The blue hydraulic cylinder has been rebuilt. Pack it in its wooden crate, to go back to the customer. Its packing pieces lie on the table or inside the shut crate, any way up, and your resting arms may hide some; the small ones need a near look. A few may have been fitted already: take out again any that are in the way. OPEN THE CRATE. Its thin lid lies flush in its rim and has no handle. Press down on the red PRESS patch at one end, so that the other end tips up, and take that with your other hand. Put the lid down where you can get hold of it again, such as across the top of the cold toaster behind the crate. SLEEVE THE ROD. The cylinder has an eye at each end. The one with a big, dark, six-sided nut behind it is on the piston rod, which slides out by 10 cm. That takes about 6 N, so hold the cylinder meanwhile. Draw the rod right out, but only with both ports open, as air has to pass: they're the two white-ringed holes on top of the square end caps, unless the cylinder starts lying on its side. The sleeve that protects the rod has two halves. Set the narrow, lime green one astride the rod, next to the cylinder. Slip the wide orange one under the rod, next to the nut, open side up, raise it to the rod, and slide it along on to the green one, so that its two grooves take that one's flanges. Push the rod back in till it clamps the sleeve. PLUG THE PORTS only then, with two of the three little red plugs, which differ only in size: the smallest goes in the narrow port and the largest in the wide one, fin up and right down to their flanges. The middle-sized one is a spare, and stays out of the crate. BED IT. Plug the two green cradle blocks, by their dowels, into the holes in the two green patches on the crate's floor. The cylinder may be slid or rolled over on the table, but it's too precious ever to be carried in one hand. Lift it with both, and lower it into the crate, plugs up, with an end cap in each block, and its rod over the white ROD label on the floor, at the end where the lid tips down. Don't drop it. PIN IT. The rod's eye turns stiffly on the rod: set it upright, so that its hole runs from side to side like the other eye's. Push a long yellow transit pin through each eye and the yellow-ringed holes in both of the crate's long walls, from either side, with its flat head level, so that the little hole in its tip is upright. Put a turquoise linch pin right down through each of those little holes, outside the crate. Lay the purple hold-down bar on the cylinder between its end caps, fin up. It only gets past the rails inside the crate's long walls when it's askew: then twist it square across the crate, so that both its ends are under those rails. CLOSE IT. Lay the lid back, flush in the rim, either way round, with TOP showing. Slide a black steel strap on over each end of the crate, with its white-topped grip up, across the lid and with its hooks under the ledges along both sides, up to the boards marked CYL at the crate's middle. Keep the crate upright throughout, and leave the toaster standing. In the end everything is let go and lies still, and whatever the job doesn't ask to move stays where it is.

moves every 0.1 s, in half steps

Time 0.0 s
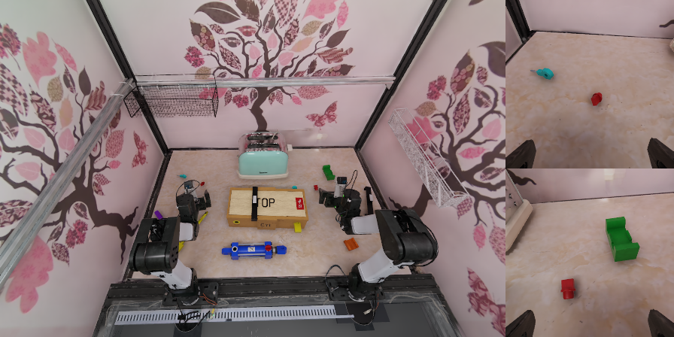C550 R590702385492541591600508505092 L433700380488537592599499514092

L524496515485502493460
L548490533472506484460
L571484543466508482460
L577486539463508482471
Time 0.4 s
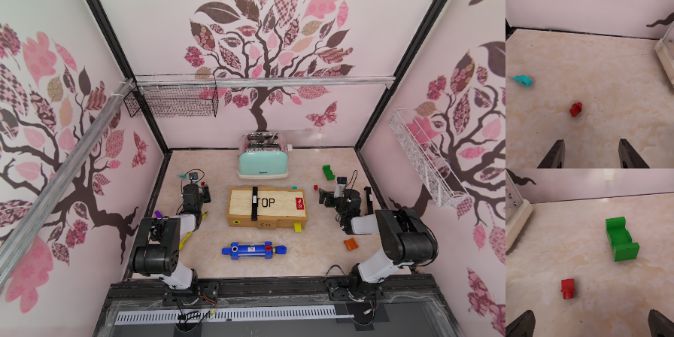C550 R590702385492541591600508505092 L441695387495545589599494508037

L571510518458504485481
L570522504453502487494
L571522499452502489500
L574522496452502491500
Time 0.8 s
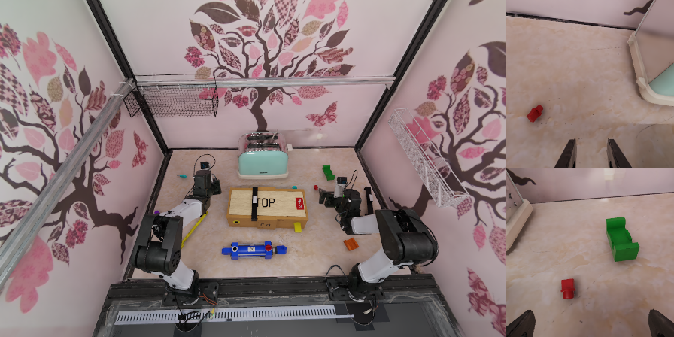C550 R590702385492541591600508505092 L453693391503556583599488505024

L576516488453502494500
L575514479453502497500
L574512474452502499500
L571508463452500501500
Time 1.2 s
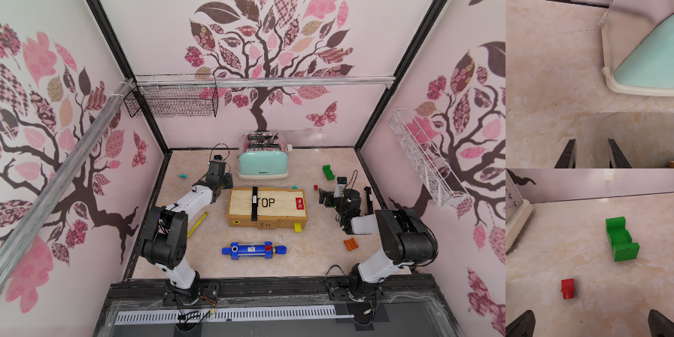C550 R590702385492541591600508505092 L470690393510571570599485501024

L567504454453500503500
L565502445454500506500
L560496441457500508500
L557494435457498511500
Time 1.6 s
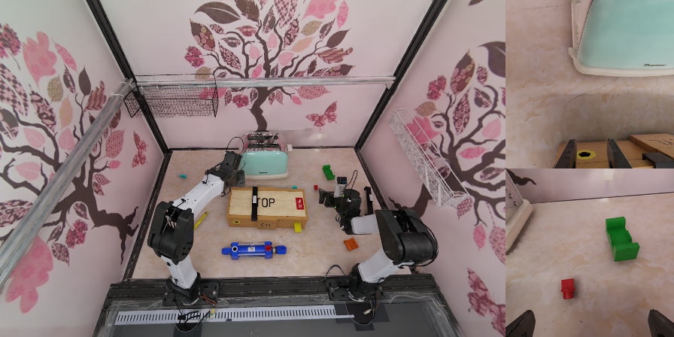C550 R590702385492541591600508505092 L482686389513580558599484500024

L552490431458498512500
L526500444468496513500
L520500439469496516500
L521500431467498517500
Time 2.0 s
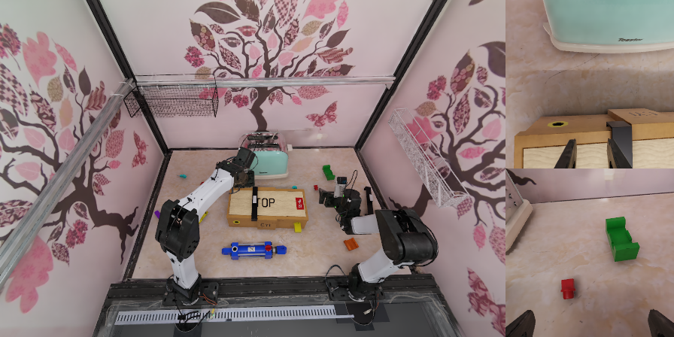C550 R590702385492541591600508505092 L493683381512588545599487499024

L527488434470498517500
L523490441474500515500
L510500441476498516500
L499510445477498518500
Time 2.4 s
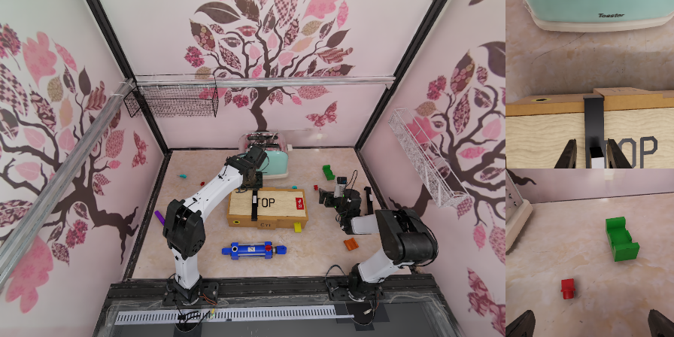C550 R590702385492541591600508505092 L500679374511592537599490497024

L496514449479498516500
L498510456483498514500
L498506465486498514500
L497504469487498513500
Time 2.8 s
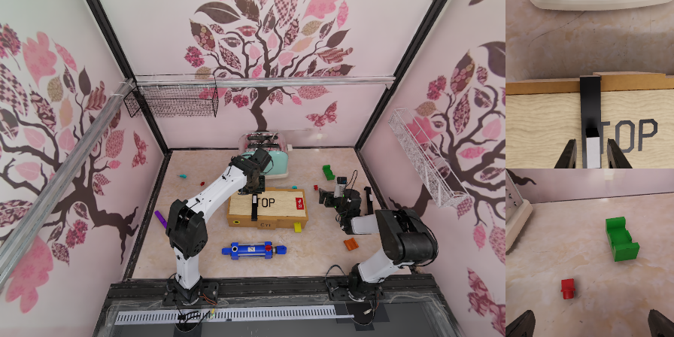C550 R590702385492541591600508505092 L501680370508595531600493497024

L496504473490498512500
L495506472490498512500
L496506473490498512500
L495504478491498511500
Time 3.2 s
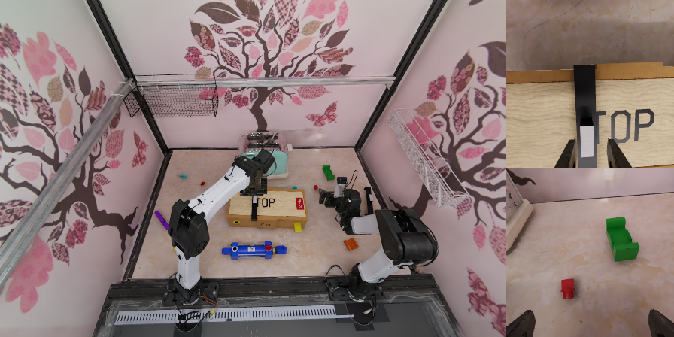C550 R590702385492541591600508505092 L503680366506596528600494496024

L490504484492498509500
L487504487494498510500
L488504490495498509500
L489504491495498509500
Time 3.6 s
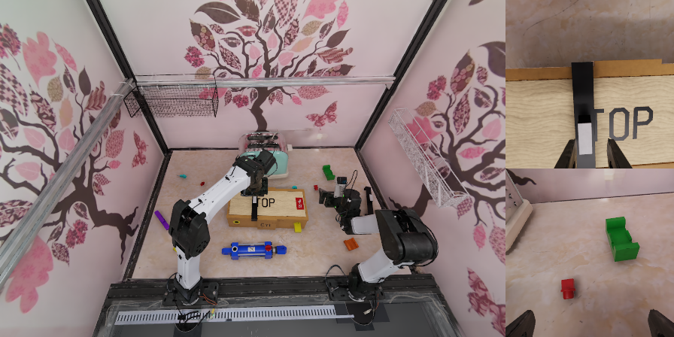C550 R590702385492541591600508505092 L504680366506596528600495496024

L488504493495498509500
L488504493495498509500
L491504492496498507500
L492504494498498506500
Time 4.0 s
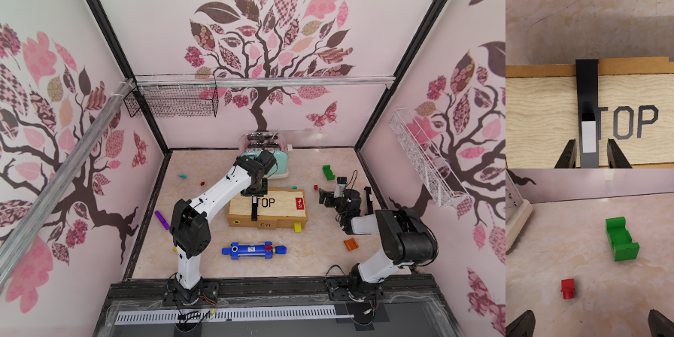C550 R590702385492541591600508505092 L503680365503596526600498497024

L495502496
hold
hold
hold
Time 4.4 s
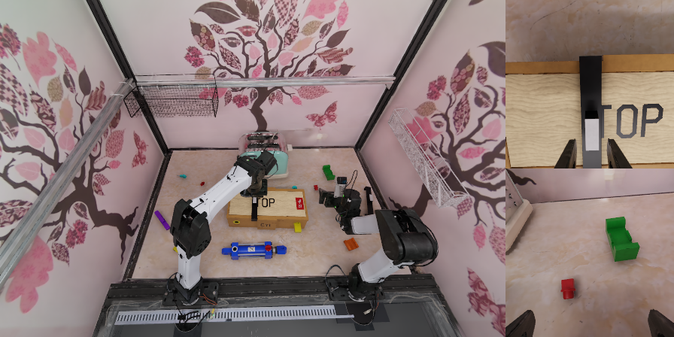C550 R590702385492541591600508505092 L502680365502597526600499497024

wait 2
L504516498501498498500
L507534495504496498500
L504548493
L501548496501500498500
L502532504504500498500
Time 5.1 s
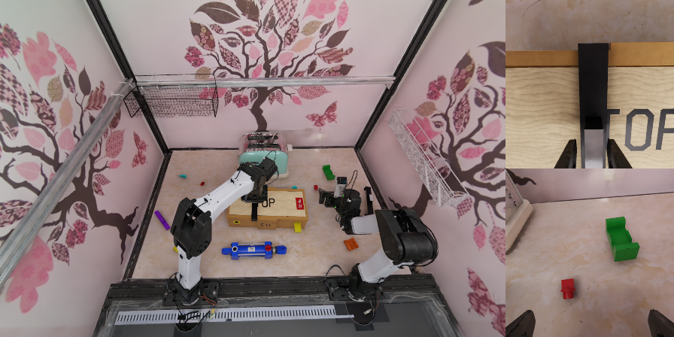C550 R590702385492541591600508505092 L502689363499597524600501498024

L502528507505500497500
L496520502505500504500
L490514499504498511500
L487504500503500515500
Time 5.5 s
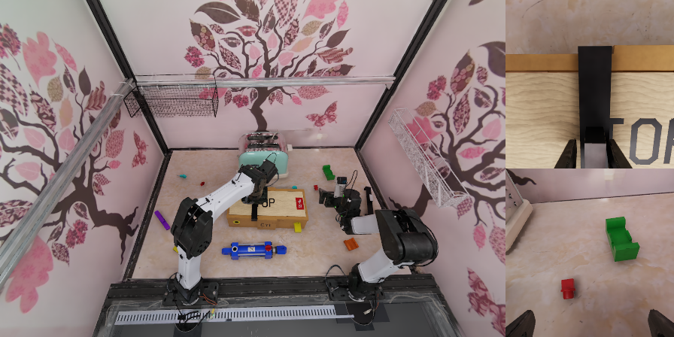C550 R590702385492541591600508505092 L502691363497597525600503499024

L486504501502502520500
L476500504501502517500
L466498503503504513500
L446500499501504508500
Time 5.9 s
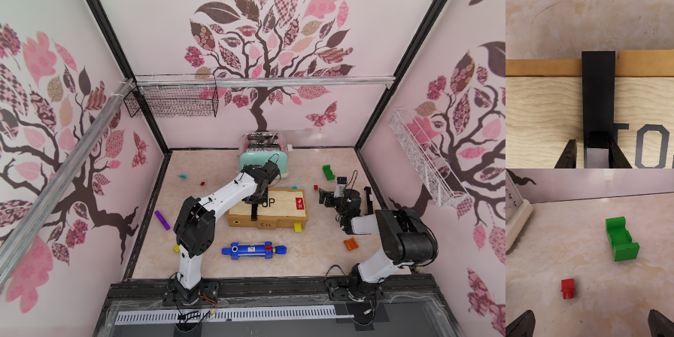C550 R590702385492541591600508505092 L501691364492596527600509498024

L430502496499506504500
L407502495498504506500
L402502496498502506500
L430502496498504506500
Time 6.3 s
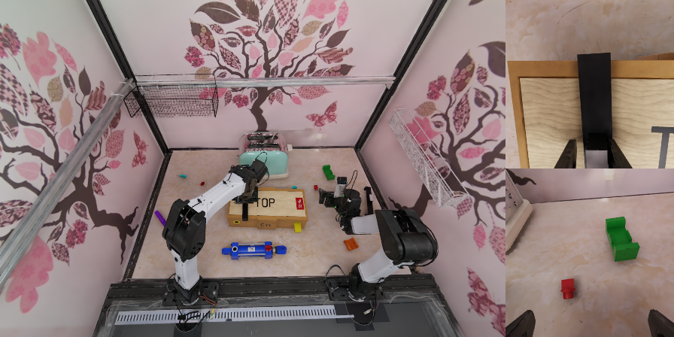C550 R590702385492541591600508505092 L489691365491596527600510499024

L441502492497504503500
L447502492
L442504491
L450504492
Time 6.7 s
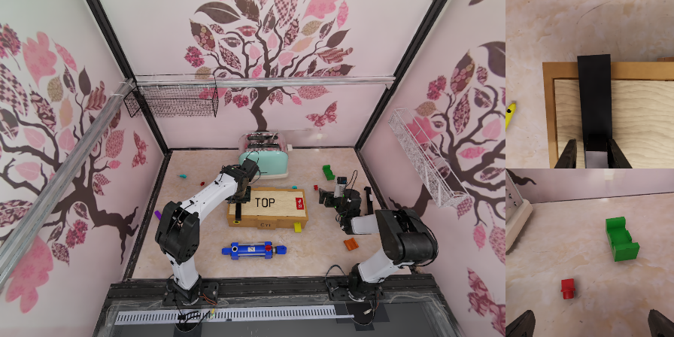C550 R590702385492541591600508505092 L483691365490596527599510499024

L458504491497502503500
L466504490
L465504489
L465504489
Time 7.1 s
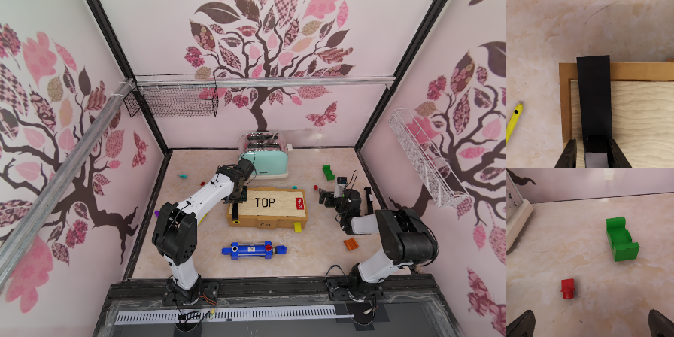C550 R590702385492541591600508505092 L480691365490596527599510499024

L464504490
L465504489
L465504489
L471504488
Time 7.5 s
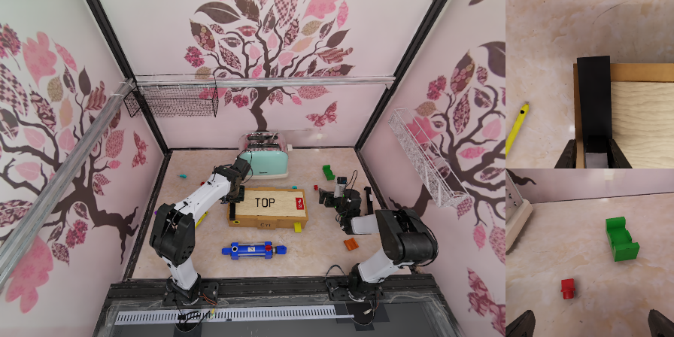C550 R590702385492541591600508505092 L477691366490596527599510499024

L476504488
L481504489
L482504487
L482504487
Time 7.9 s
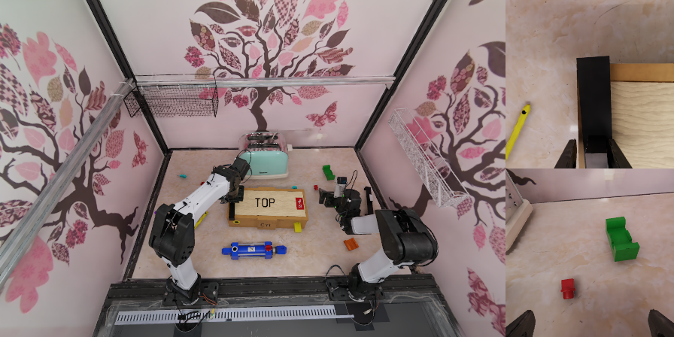C550 R590702385492541591600508505092 L476691366490596528599510499024

L482504487
L483504489
L489504491
L494502492
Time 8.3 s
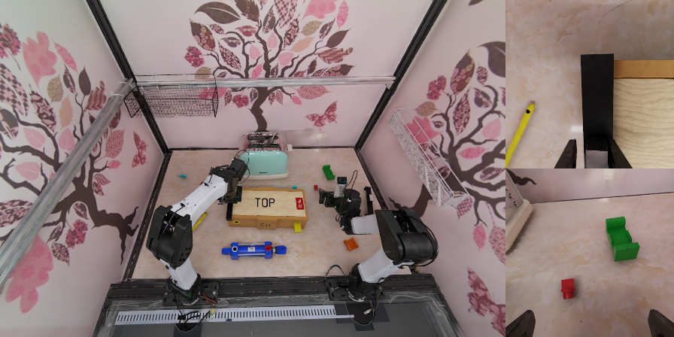C550 R590702385492541591600508505092 L475691365490596528599511498024

L495504493
L498504493
L498504493
L498502493
L497502495
L497502495
L498502493
L498502493
L497502495
L497502495
L497502495
L500502494497500497500
L502502494496500492500
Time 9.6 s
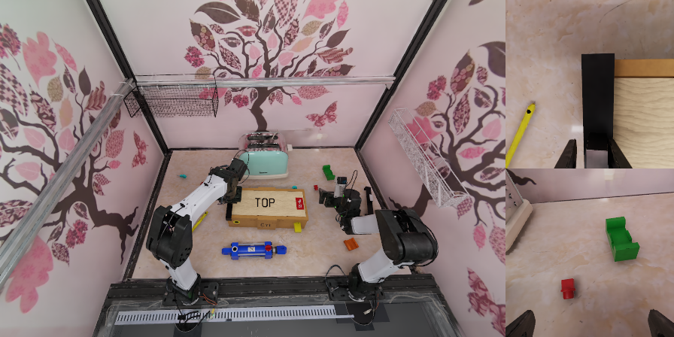C550 R590702385492541591600508505092 L474691365490596528599511498024

L505502494497500487500
L508502496499500483500
L514500499500502482500
L519500503500502479500
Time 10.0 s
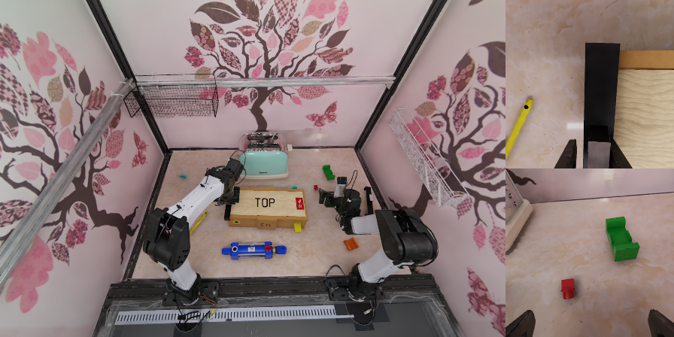C550 R590702385492541591600508505092 L473691363494597526600506500024

L519500505501504483500
L521498510503504487500
L519498511503504490500
L519498511505504491500
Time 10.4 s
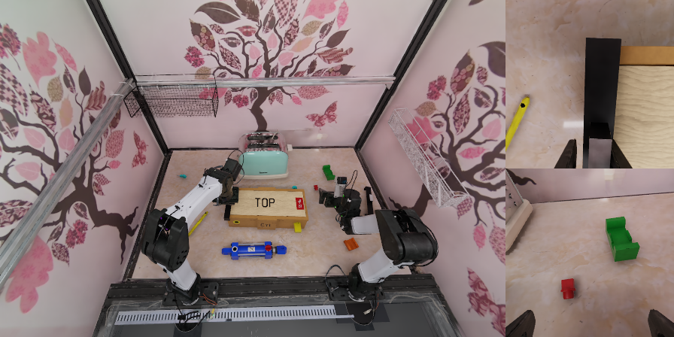C550 R590702385492541591600508505092 L473691363497597525600503500024

L519498511505504491500
L518498513505504491500
L517498511505504491500
L517498511506502492500
L515498510505502494500
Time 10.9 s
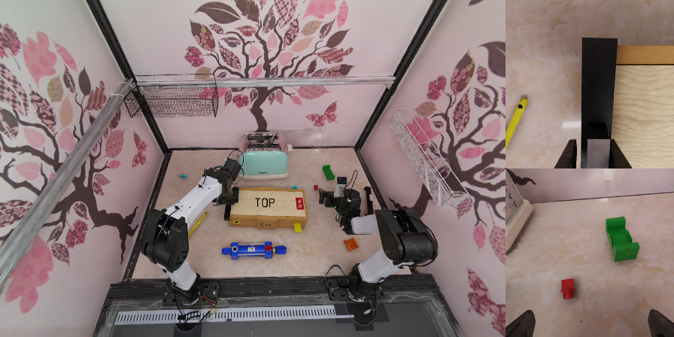C550 R590702385492541591600508505092 L474691363499597525600502499024

L511498509
L505498509
L502496510
L502496510
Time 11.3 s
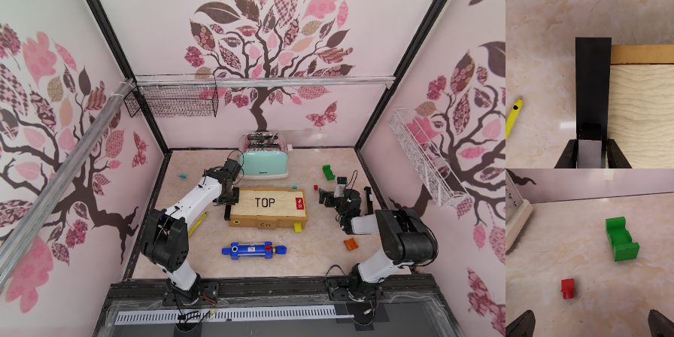C550 R590702385492541591600508505092 L474692363501597524600500498024

L502496510
L501496511
L499496507
L498498506
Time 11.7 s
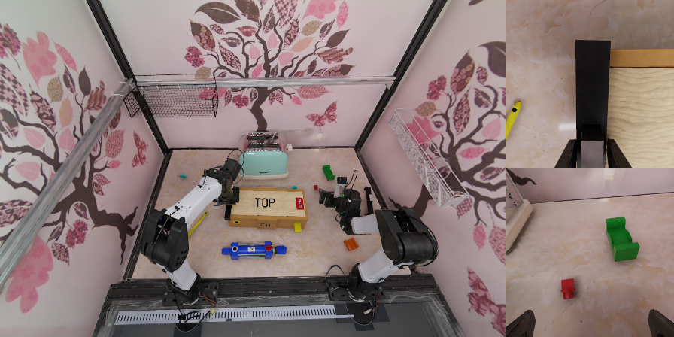C550 R590702385492541591600508505092 L475691363501597525600499498024

L499498504
L499498504
L499498504
L499498504
L500498503
L500498503
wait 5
L500498500500500500483
